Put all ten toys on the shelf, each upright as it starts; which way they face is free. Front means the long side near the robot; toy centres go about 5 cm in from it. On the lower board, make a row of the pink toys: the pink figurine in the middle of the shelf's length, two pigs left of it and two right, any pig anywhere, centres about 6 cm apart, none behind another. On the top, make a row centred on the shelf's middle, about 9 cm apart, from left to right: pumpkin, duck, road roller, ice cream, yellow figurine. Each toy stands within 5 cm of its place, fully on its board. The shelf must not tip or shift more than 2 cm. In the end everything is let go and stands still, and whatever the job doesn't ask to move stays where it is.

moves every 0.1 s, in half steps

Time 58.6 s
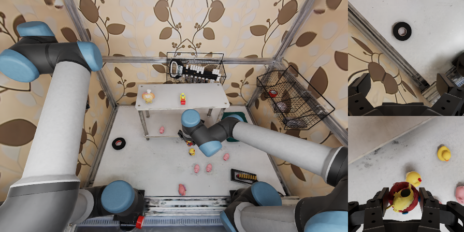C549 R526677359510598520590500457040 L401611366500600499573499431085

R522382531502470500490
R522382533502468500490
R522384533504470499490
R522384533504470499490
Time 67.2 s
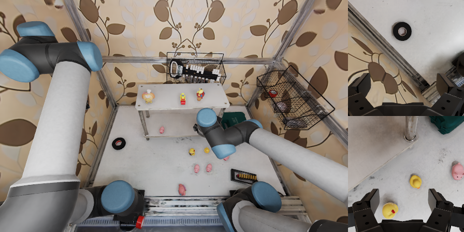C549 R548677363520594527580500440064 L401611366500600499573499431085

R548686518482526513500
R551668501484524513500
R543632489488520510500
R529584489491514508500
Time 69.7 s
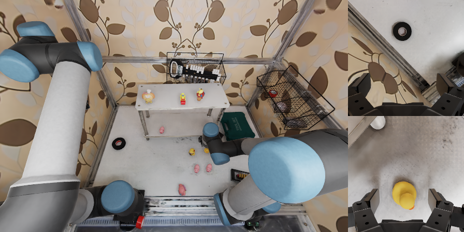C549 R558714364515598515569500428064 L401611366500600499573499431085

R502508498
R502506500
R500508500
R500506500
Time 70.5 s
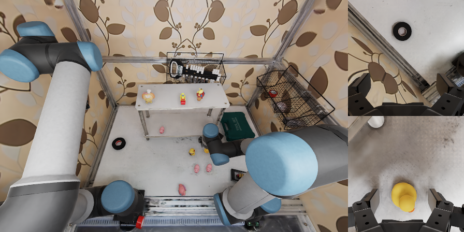C549 R558715364515598515569500428064 L401611366500600499573499431085

hold
hold
R500500498498500500460
R500500498498500500460
R500500500500500500460
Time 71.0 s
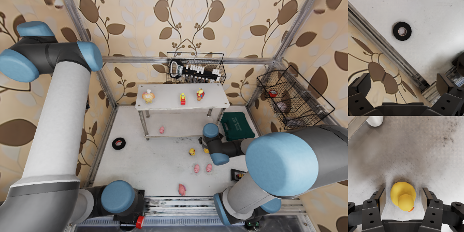C549 R558716364515598514569500428040 L401611366500600499573499431085

R500498502502500500460
R500498502500500500467
R500500500500500500476
R500500500500500500476
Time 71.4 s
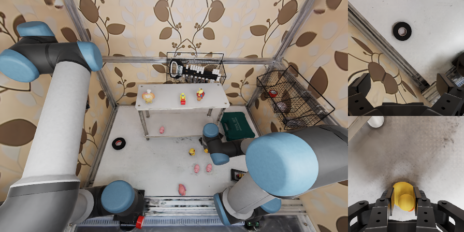C549 R558715364515598514569500428024 L401611366500600499573499431085

R500498500500500500476
R500488498
R498476498
R488448500502492498490
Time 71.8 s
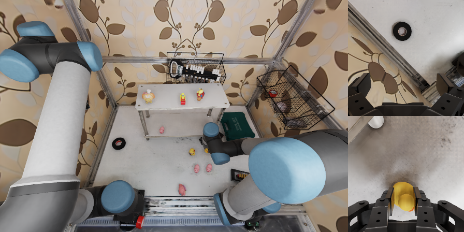C549 R558713363515598514569500428024 L401611366500600499573499431085

R478428500504486497490
R462406501506480497490
R453396500506478497490
R447390501507474495490
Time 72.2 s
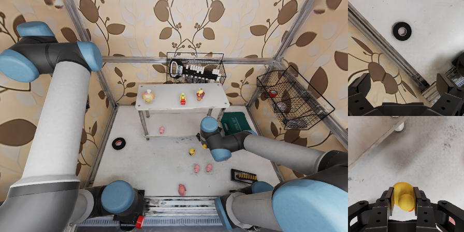C549 R551696363515597519578500437024 L401611366500600499573499431085

R447390501507474495490
R445392501507474495490
R444392504506476497490
R442394504506476497490
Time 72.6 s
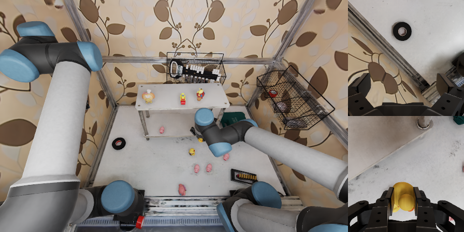C549 R541677363514596525587500450024 L401611366500600499573499431085

R440394506508476497490
R440394506508474497490
R441394508508474497490
R441394508508474497490
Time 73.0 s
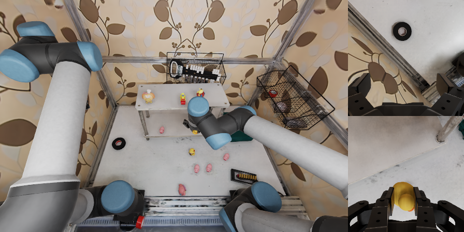C549 R530657365512594531594500465024 L401611366500600499573499431085

R439394509508476497490
R439396511508474499490
R439398512506474499490
R438398515506474499490
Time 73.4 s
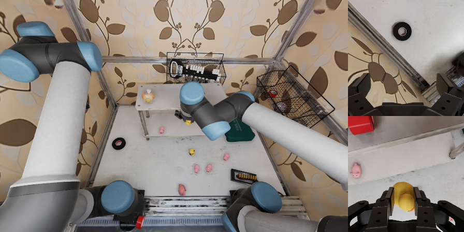C549 R520640366508593536598500479024 L401611366500600499573499431085

R436398515506476499490
R442408514508478499490
R447418513506480499490
R469452509504488499490
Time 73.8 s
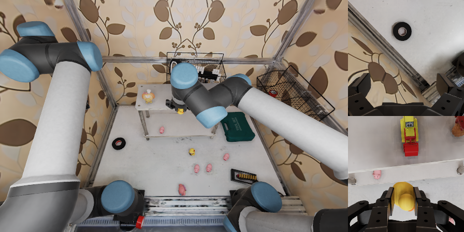C549 R509622369502591541600500494024 L401611366500600499573499431085

R487480504
hold
hold
hold
R488502512496494499490
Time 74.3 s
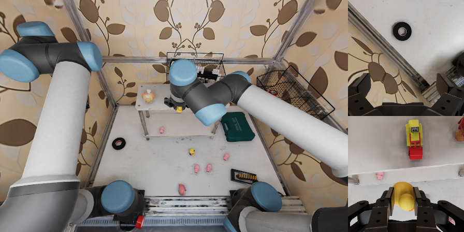C549 R508621370502591541600500495024 L401611366500600499573499431085

R461508547487484496490
R432520589475470494490
R417532618469462495490
R423538617469464499490
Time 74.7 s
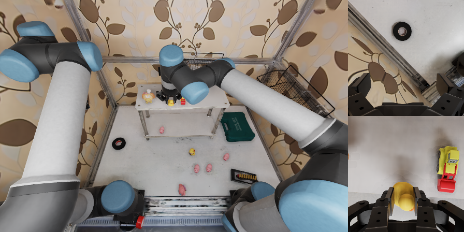C549 R496624385498596527599498514024 L401611366500600499573499431085

R448530586478474502490
R477516543490488502490
R496506511
hold
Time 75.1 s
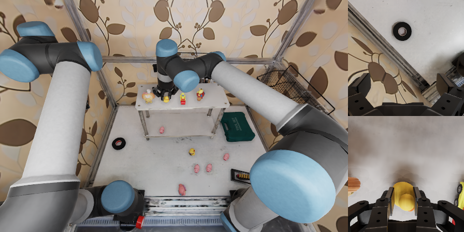C549 R491627393495598520597500522024 L401611366500600499573499431085

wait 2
R500500502
R500502500
R500504500
R500506500
R500504500
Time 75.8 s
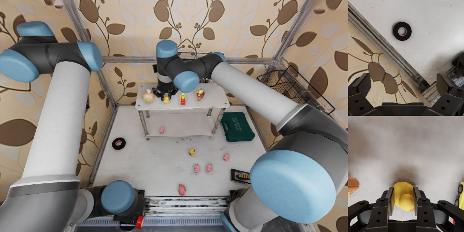C549 R491628393495598521597500522024 L401611366500600499573499431085

R500504500
R500504500
R500506500
R500506500
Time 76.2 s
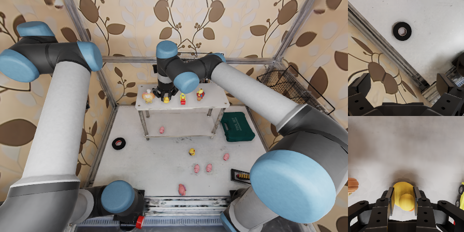C549 R491629393495598521597500522024 L401611366500600499573499431085

R500506500
R500504500
R500504500
R500506500
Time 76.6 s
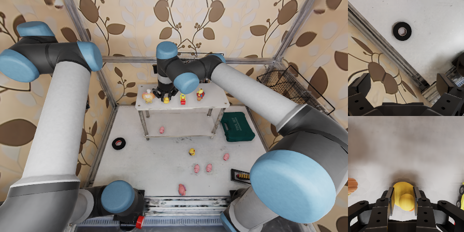C549 R491629393495598521597500522024 L401611366500600499573499431085

R500504500
hold
R500500500
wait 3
R500500500500500500529
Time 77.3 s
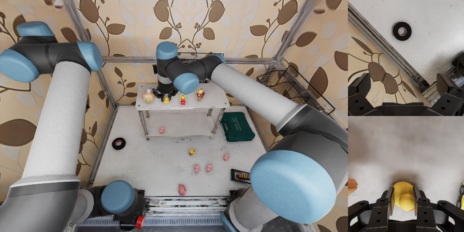C549 R491629393495598521597500522024 L401611366500600499573499431085

R500500500500500500529
R501496496500500500529
R503490491500500500520
R507474472502500500508
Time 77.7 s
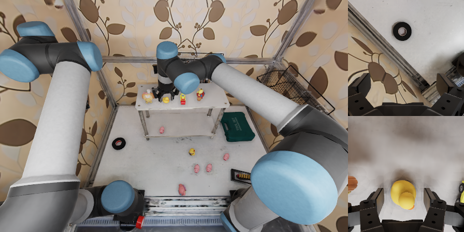C549 R491629392495598521597500522053 L401611366500600499573499431085

R513460457506500501500
R521444433513498502500
R527436420515498504500
R528436418515498504500
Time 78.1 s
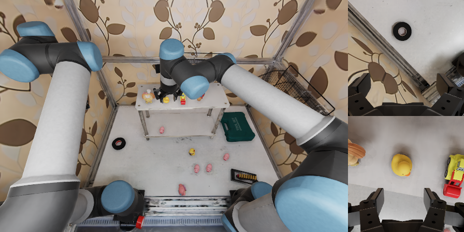C549 R495619380494596527597500523053 L401611366500600499573499431085

R526442425515498504500
R517466455509500503500
R507486481
hold
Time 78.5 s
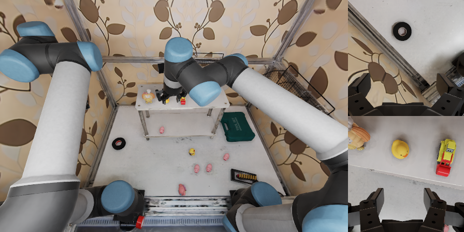C549 R498613373492595532597500523053 L401611366500600499573499431085

hold
hold
R504512497500496498500
R514546489497490496500
R533592478493480495500
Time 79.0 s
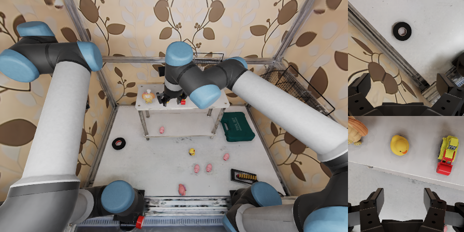C549 R499619372493595530596499527053 L401611366500600499573499431085

R548634463489472494500
R560660447488466492500
R568674434487464494500
R568670425487464496500
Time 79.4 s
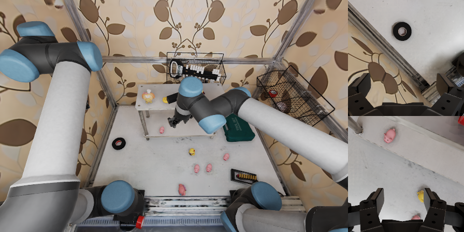C549 R510648362491598520588498547053 L401611366500600499573499431085

R564654424489468498500
R549620433492474499500
R533578456496484501500
R515532481498492500500
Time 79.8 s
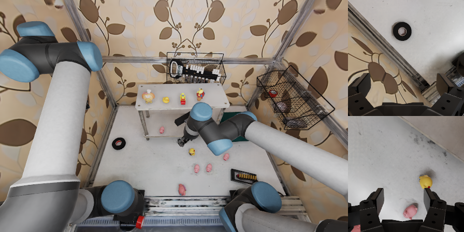C549 R519668351490598514581500559053 L401611366500600499573499431085

R503506495
R500498500
hold
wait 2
R506520509498496498500
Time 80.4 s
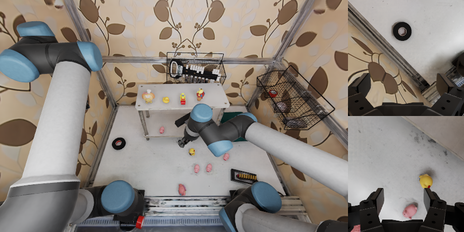C549 R519669351490599514580500560053 L401611366500600499573499431085

R521572529494488491500
R542634544487478484500
R560670544483470483500
R566664527481470485500
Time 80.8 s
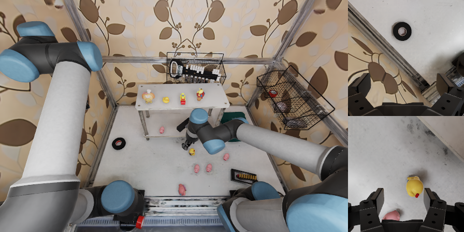C549 R527692358497600505571499571053 L401611366500600499573499431085

R553616511484478491500
R527556501491490495500
R508514501
hold
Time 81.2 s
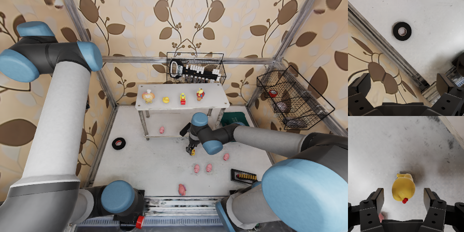C549 R532703359500600500565500576053 L401611366500600499573499431085

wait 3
R500506498500502500507
R500510498500500500507
R500512498500500500506
R502512498
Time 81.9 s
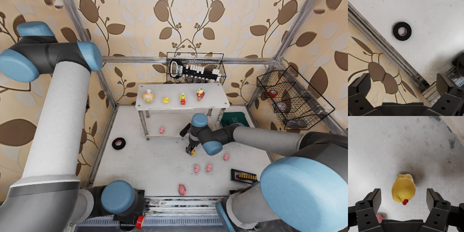C549 R532704359500600500566500576060 L401611366500600499573499431085

R502510498
R500510498
R500508500
R500508500
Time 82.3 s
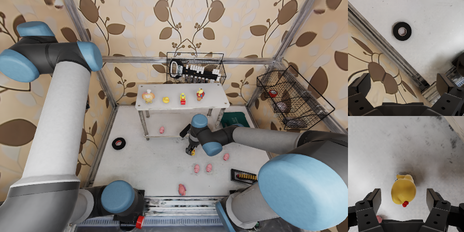C549 R532706359500600500566500575060 L401611366500600499573499431085

R500508498
R500508498
R500508498
R500506500
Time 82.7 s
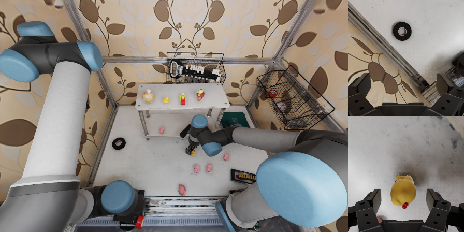C549 R532707359500600500566500575060 L401611366500600499573499431085

R500506498
R500506498
R500508498
R500508500
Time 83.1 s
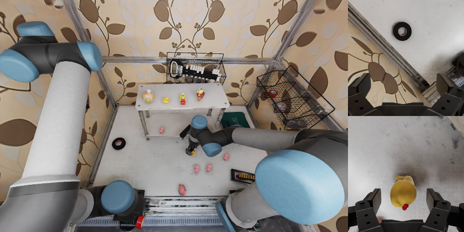C549 R532708359500600500566500575060 L401611366500600499573499431085

R500508498
R500506498
R500506498
R500504500
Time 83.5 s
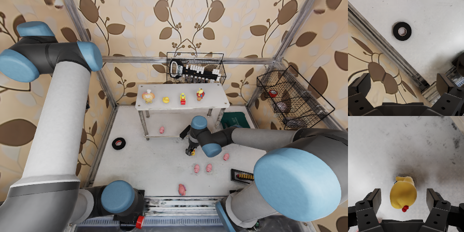C549 R532709358500600500566500575060 L401611366500600499573499431085

hold
hold
hold
R500500498500500500460
R500500498500500500460
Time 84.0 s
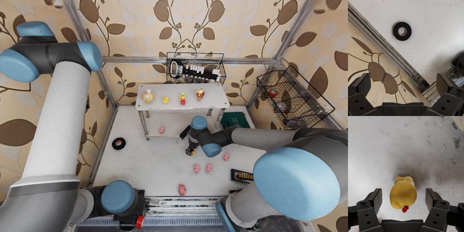C549 R532709358500600500566500575050 L401611366500600499573499431085

R500500500500500500460
R500500500500500500460
R500498500500500500467
R500498500500500500467
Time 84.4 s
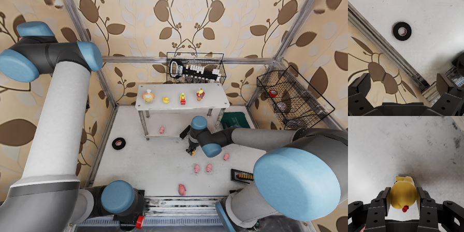C549 R532709358500600500566500576033 L401611366500600499573499431085

R500498500500500500467
hold
R502486498
R504474497
R509444494502508502490
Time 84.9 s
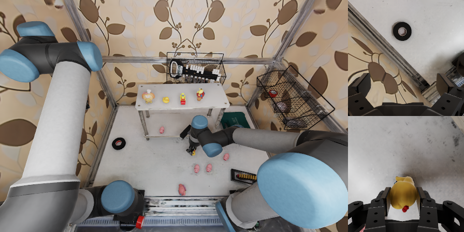C549 R532706357500600500566500575033 L401611366500600499573499431085

R513422492502514502490
R519394491505522503490
R519384493505524505490
R522374498507526505490
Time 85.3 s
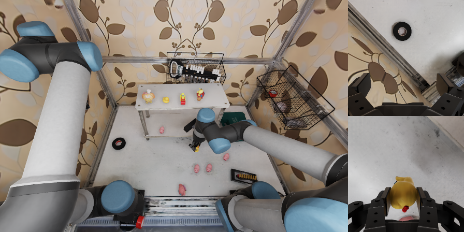C549 R536688356498600502575500566033 L401611366500600499573499431085

R522374500507526505490
R523374506507526505490
R524376510507528505490
R525376518507528503490
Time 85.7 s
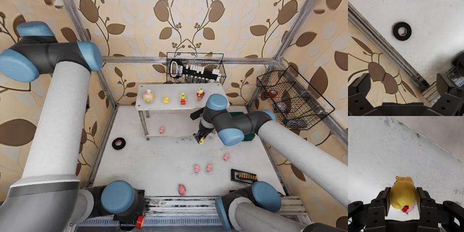C549 R540665357496600507585500552033 L401611366500600499573499431085

R526378522507526503490
R530380531507526503490
R531382537507526503490
R532384545507528503490
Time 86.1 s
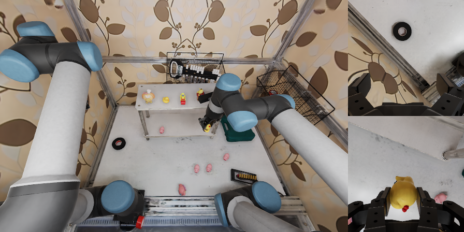C549 R545643362496599511593500537033 L401611366500600499573499431085

R532386547507526503490
R534392555507526503490
R537396561507526503490
R535408561506524501490
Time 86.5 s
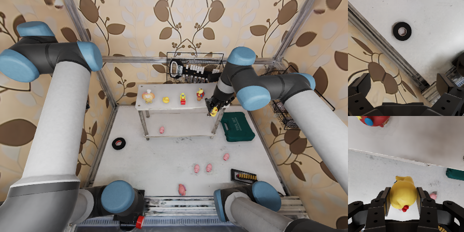C549 R551624373496599516598500522033 L401611366500600499573499431085

R532416557506522501490
R518452533504514499490
R509480515502506500490
hold
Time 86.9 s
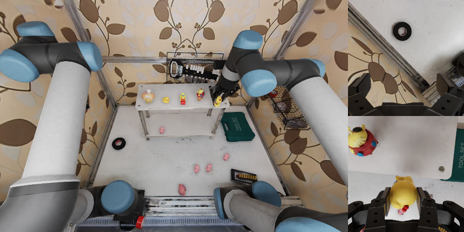C549 R554615378498598519599500514033 L401611366500600499573499431085

hold
hold
R506504521492506499490
R516516568478516500490
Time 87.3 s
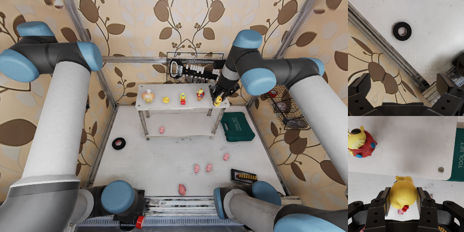C549 R555616381498599516599500512033 L401611366500600499573499431085

R527530611465526498490
R526532603467524498490
R516520556484514499490
R505506515496504499490
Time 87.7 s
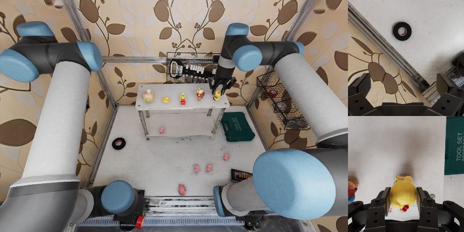C549 R559620395500600500600500500033 L401611366500600499573499431085

hold
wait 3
R500502500
R500504500
R500506500
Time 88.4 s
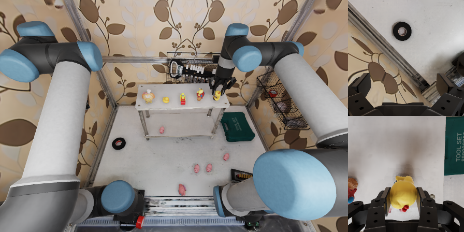C549 R559621395500600500600500500033 L401611366500600499573499431085

R500506500
R500506500
R500504500
R500504498
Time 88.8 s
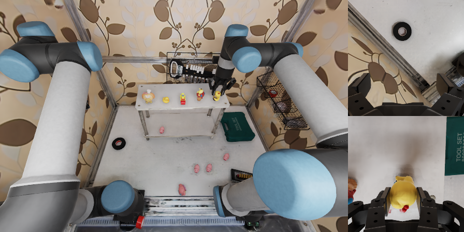C549 R559621395500600500600500500033 L401611366500600499573499431085

R500504498
R500506500
R500506500
R500500500
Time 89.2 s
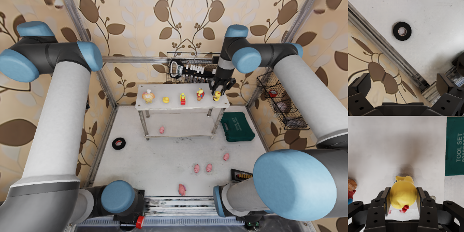C549 R559622396500600501600500500033 L401611366500600499573499431085

hold
hold
hold
hold
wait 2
